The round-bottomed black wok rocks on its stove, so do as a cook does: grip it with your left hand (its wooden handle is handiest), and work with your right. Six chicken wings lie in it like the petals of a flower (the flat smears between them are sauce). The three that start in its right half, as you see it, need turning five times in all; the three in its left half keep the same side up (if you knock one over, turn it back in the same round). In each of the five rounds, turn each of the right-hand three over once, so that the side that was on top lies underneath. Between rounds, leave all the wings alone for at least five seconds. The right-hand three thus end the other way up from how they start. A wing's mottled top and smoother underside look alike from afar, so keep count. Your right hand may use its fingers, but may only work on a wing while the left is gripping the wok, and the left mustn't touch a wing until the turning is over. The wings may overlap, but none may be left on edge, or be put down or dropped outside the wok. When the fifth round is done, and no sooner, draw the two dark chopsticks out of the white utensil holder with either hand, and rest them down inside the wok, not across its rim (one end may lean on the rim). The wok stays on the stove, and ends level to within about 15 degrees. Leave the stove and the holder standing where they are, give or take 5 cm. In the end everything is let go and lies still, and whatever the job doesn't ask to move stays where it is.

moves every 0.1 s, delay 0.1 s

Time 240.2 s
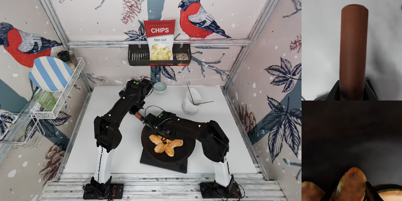C550 R526705349531591527588483456041 L468680376472594519560502580031

R501480491
R502482492
R502482492
R501482492
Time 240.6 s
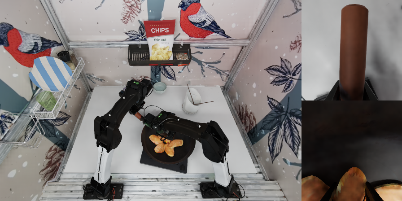C550 R525703348531591527588483455041 L468680376472594519560502580031

R501484493
R502487494
R503490496
R502491498
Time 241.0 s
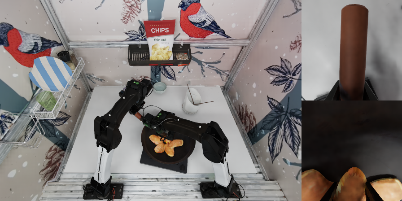C550 R525701347532591526588482456041 L468680376472594519560502580031

R501494499
R500497500
hold
hold
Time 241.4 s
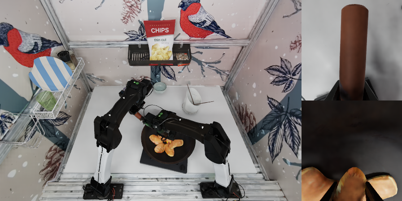C550 R525699346532591526588482456041 L468680376472594519560502580031

hold
hold
hold
hold
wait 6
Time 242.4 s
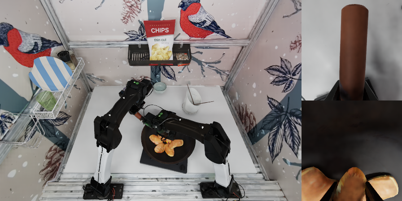C550 R525699347531591527588483456041 L468680376472594519560502580031

hold
R499498500504497508500
R497496499509493516500
R495493501514489524500
R488490506518486530500
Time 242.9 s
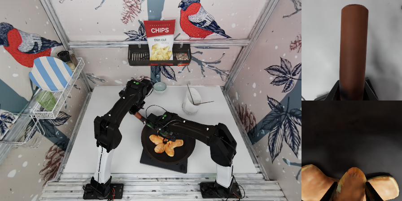C550 R526699345523592531590492458041 L468680376472594519560502580031

R481495515521484534500
R477500520522483536500
R476501524523483537500
R474499526524482538500
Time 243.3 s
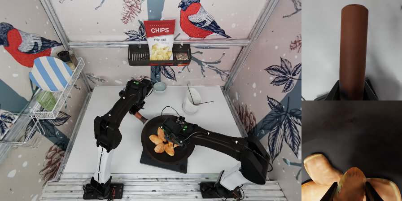C550 R527697343494589546593521470041 L468680376472594519560502580031

R474498523523482535500
R475496519522482533500
R477492514516486524500
R479483513513490517500
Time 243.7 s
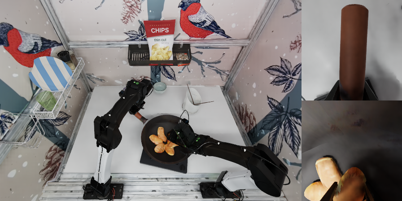C550 R525701347458570558581557489041 L468680376472594519560502580031

R485487509509494509500
R489490508507496506500
R493495506505497504500
R496498505504498502500
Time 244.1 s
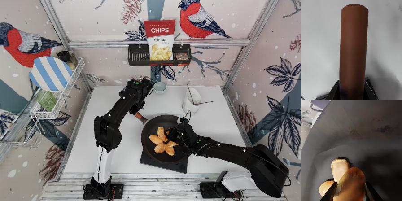C550 R521698349449561560576565498041 L468680376472594519560502580031

R497499504503499501500
R498500504
R499500503
hold
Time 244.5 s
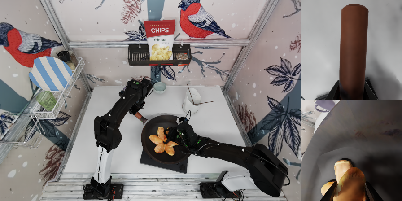C550 R521697350447559561575566501041 L468680376472594519560502580031

hold
hold
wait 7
R501506502
R502512505
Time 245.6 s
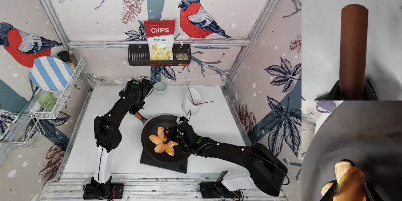C550 R520697350447559561575567501041 L468680376472594519560502580031

R502513506
R501509505
R504507500500499500514
R508506496499500499507
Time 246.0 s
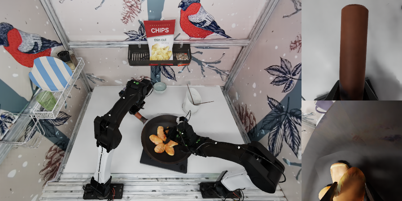C550 R520699352446558561573568501043 L468680376472594519560502580031

R511503493
R517504489499500497500
R519501487499500497500
R519501484498499497500
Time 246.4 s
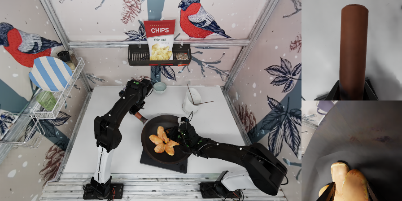C550 R523698351445556562572569502048 L468680376472594519560502580031

R518496481497499497500
R516491479497499497500
R510487480496501494500
R504487483494503491500
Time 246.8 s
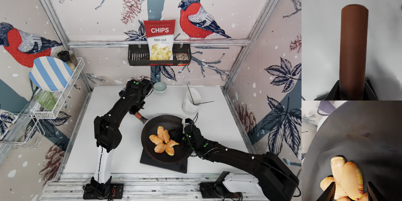C550 R528695347446556563573568501048 L468680376472594519560502580031

R502483485495496481500
R502473486498489473500
R507473477500479465500
R510480464499471458500
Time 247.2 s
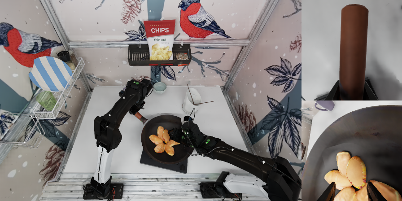C550 R526687344452565559582557505048 L468680376472594519560502580031

R514494452497466454500
R517502447496463452500
R520508448495463455500
R521508451494464458500
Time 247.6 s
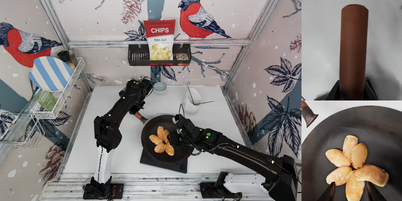C550 R525681332461581544591524535048 L468680376472594519560502580031

R520506466495475470500
R517503480497485481500
R515501490499493489500
R510498494500496494500
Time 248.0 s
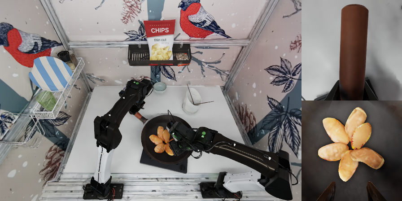C550 R527684323474591533583504555048 L468680376472594519560502580031

R507496496500498496500
R505496497500499497500
R503495498
R501496498
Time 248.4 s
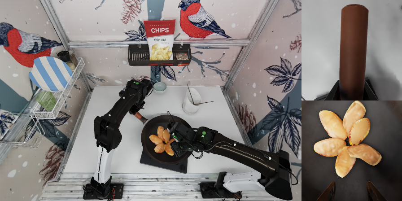C550 R530684322478592531582500557048 L468680376472594519560502580031

R501497499
R500499499
hold
hold
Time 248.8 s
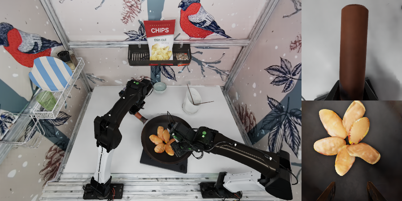C550 R530684322479593531582499558048 L468680376472594519560502580031

hold
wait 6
R492503518498510500515
R485507536496520500515
R478516554494530499508
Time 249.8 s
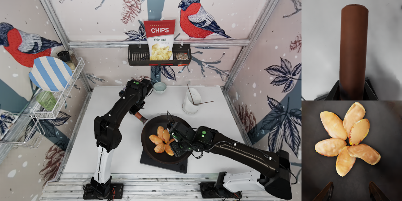C550 R528683323479593531583500556058 L468680376472594519560502580031

R478526562492537498500
R482535555494538498500
R487539546495538499500
R497530526497528499500
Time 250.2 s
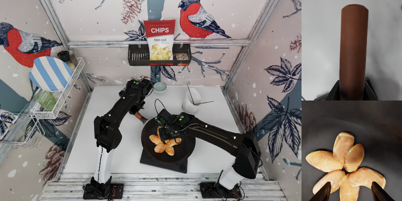C550 R519690342491595530597501526062 L468680376472594519560502580031

R502518514498518499500
R505508507500510499500
R505505505500506499500
R506507504499504498500
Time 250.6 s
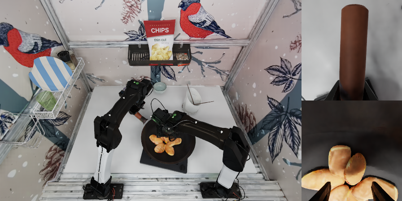C550 R518694346495595530600502510062 L468680376472594519560502580031

R506507504499503498500
R506507503499503498500
R505506502
R503505500
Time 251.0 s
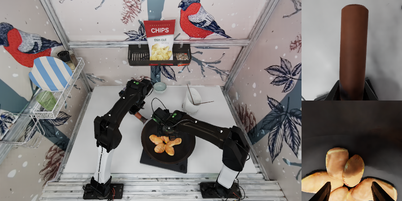C550 R518695347496595530600502507062 L468680376472594519560502580031

R502504499
R501503499
R501502499
R501502499
R501502499
R501501499
R501501499
R501501499
hold
R501501499
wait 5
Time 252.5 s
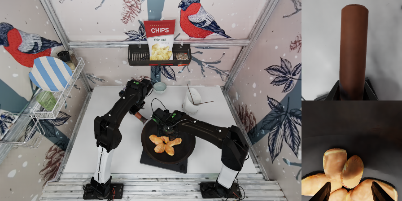C550 R519696347498595530600501506062 L468680376472594519560502580031

R503506503504500498500
R506511506508501497500
R505514508508501498500
R499508511507501501500
R494501512506500503500
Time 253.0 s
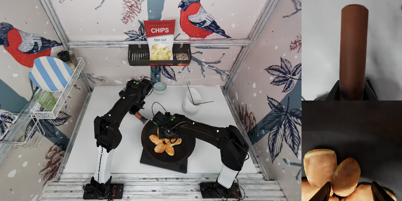C550 R522701347503595531600495505062 L468680376472594519560502580031

R492499511505500503500
R495500508504499502500
R496500505503499502500
R497500504
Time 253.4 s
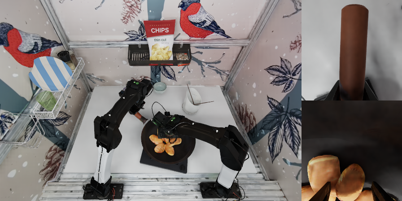C550 R521702349501594535600497504062 L468680376472594519560502580031

R498499504
R498498503
R498498503
R498498503
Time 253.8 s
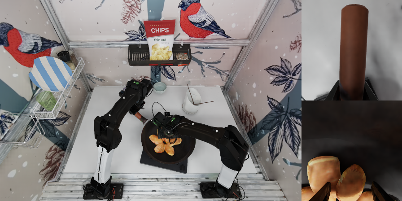C550 R521702349501593536600497505062 L468680376472594519560502580031

R498498503
R499498503
R499498503
R499498502
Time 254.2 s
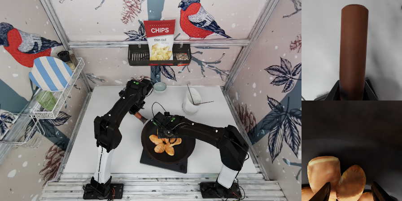C550 R521702349501593536600497506062 L468680376472594519560502580031

R499498502
R499498502
R502499502500503501500
R505500502500505502500
R509502500500510504500
R513503499500515506500
R516506497500520508500
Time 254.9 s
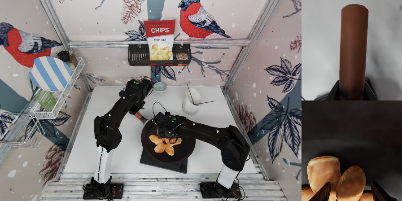C550 R521702349499593537600500503062 L468680376472594519560502580031

R519508495499523508500
R518509493498523507500
R516509492497522506500
R508503491497517504500
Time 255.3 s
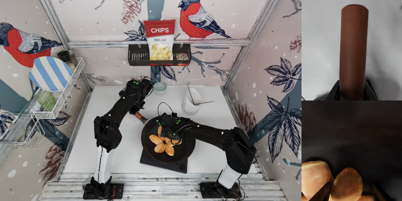C550 R525703350497592539598510484062 L468680376472594519560502580031

R505499491497513502500
R504493490497509500500
R503488489497506499500
R503488490497503498500
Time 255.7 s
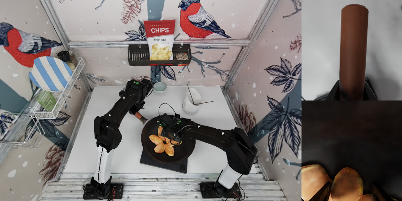C550 R526704349498592539595514472062 L468680376472594519560502580031

R502489491498502498500
R501491492
R501492492
R500492492
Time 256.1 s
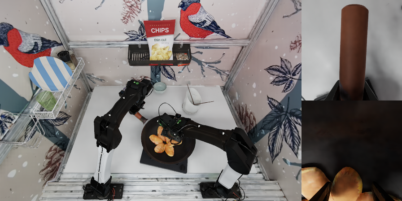C550 R527703349500592538594513470062 L468680376472594519560502580031

R500492492
R500493493
R500494494
R500497497
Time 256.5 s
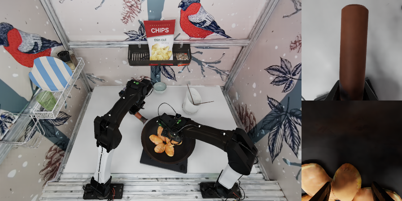C550 R527701347501593538595512470062 L468680376472594519560502580031

hold
hold
hold
hold
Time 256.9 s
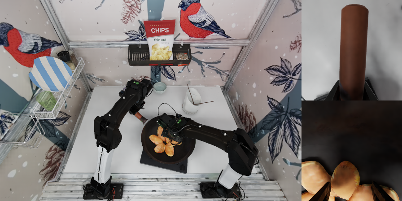C550 R527701347501593537595511469062 L468680376472594519560502580031

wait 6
R495494507494516495494
R492489513489532489494
R495496511490529489488
R512513497490519488488
R528524483490510487488
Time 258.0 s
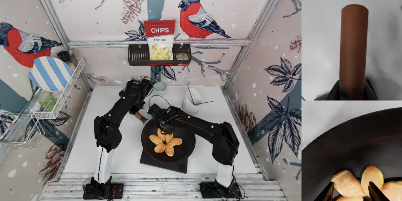C550 R518694356505593535587513452052 L468680376472594519560502580031

R524525488492505490494
R519527493494503492500
R516529496495502493500
R513527499496502494500
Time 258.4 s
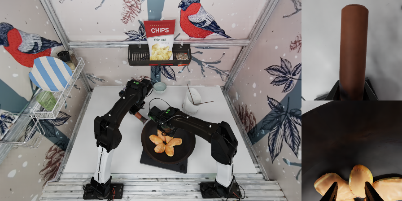C550 R522698352513595530584505446041 L468680376472594519560502580031

R511527501496502495500
R511523501496502495500
R512520500496502495500
R512518499496501494500
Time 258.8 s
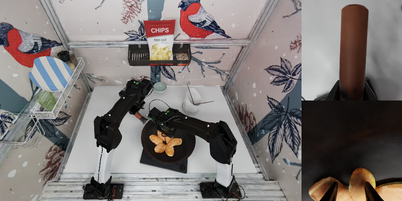C550 R522701353514595529584505446041 L468680376472594519560502580031

R512517498496501494500
R513517498496501494500
R513517498496501494500
R511516497496501495500
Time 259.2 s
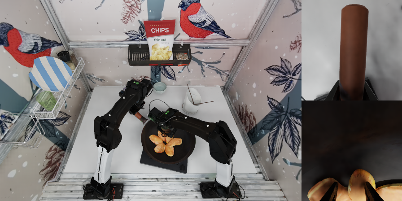C550 R523702353515595529584504445041 L468680376472594519560502580031

R508512497497501496500
R505510497497500497500
R501506497
R500505497
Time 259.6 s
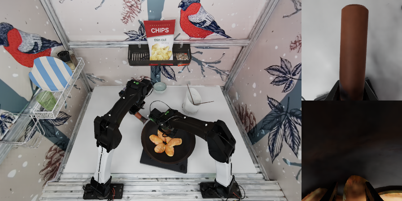C550 R525704353518594528583500444041 L468680376472594519560502580031

R500504497
R500504497
R500503497
R500503497
R500503497
R500503497
R500503497
R500503497
R500503497
R500503497
R500505498
R500506498
R500506499
R500506499
R499505499
R499505499
R499505499
R499505499
R499505499
R499505499
R499505499
R499505499
R499505499
R499505499
R499505499
R499505499498501500494
R499505499498501499494
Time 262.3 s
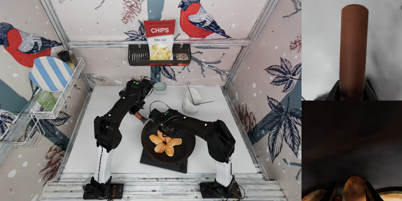C550 R525704353519594528583499445040 L468680376472594519560502580031

R498505499498501500488
R497505500498501501488
R496504500499501502488
R496503500499501502488
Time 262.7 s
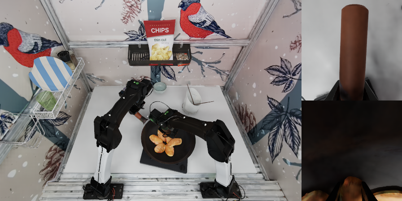C550 R526704353521594526583497445028 L468680376472594519560502580031

R495498497498501501488
R494492495498501501488
R493483491498501502488
R491473489499501502489
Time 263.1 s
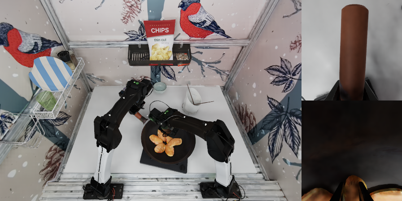C550 R526703353522594526583496445021 L468680376472594519560502580031

R491475490500502503489
R491480492500501503491
R492484494501501504492
R493484496502500503495
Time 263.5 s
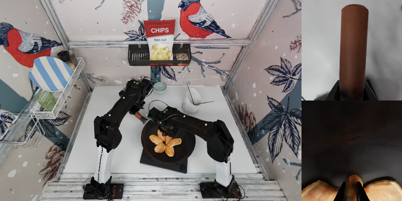C550 R526701351523594524583494444014 L468680376472594519560502580031

R493483497502500503495
R493483497502500503504
R494484498502500503500
R497488499502500503500
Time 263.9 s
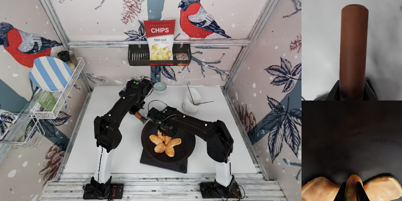C550 R525699350522595523583495444014 L468680376472594519560502580031

R499491501502500502500
R500492502502500502500
R500492502502500502500
R499492502502500502500
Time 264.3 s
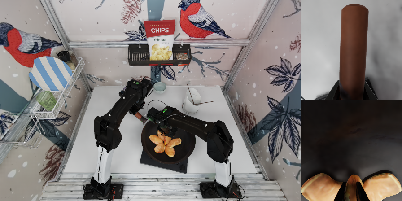C550 R524698350521595523583495444014 L468680376472594519560502580031

R499495502
R499498502
hold
hold
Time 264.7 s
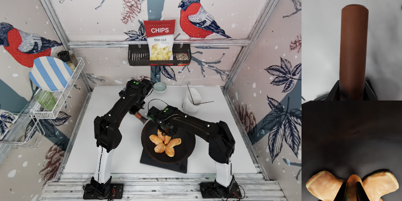C550 R524697350520595524583497444014 L468680376472594519560502580031

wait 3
R499499501507495507500
R498496501513489513500
R497493500519483520500
R490488504524479525500
R483489509528476528500
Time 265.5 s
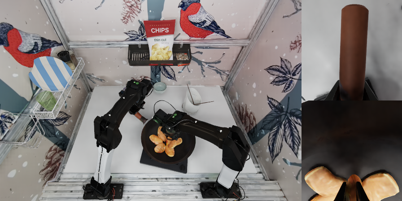C550 R527695347506593536587513452014 L468680376472594519560502580031

R478491513530475529500
R475495517532475529500
R473494521534475530500
R474492522534477528500
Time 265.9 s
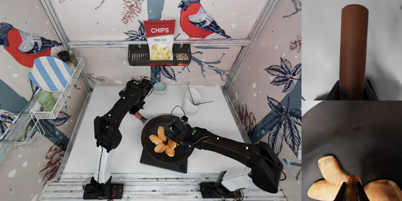C550 R527695346474579556587544478014 L468680376472594519560502580031

R476492518533478526500
R479489513525483518500
R483488509517488512500
R486488506511492507500
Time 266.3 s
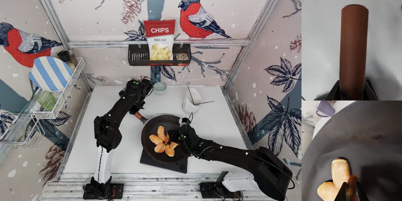C550 R524697349451557566577563503013 L468680376472594519560502580031

R489491505508495505500
R492494504506496504500
R494497503504497503500
R496498503503498503500
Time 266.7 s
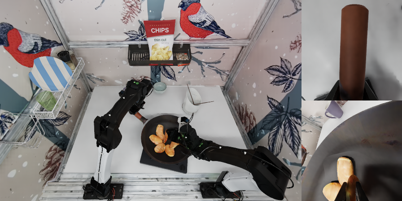C550 R521695350446551567575565511013 L468680376472594519560502580031

R497496503503499503500
R497495502503499502500
R498495502
R499497501
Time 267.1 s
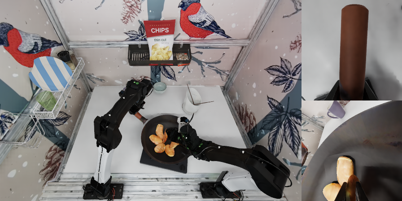C550 R521695351444549567574566513013 L468680376472594519560502580031

hold
hold
hold
hold
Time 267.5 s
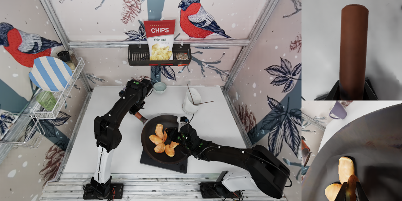C550 R520694351443547567573567515013 L468680376472594519560502580031

R501506503
R501511507
R504512506
R507510503
R510510499
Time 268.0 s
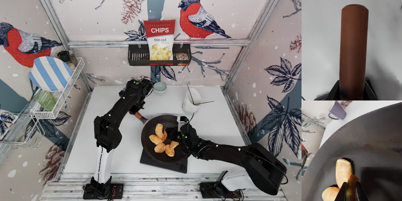C550 R520695353443546567572568515013 L468680376472594519560502580031

R512512498
R509510495497500497514
R507510492496500497514
R507503484494502493519
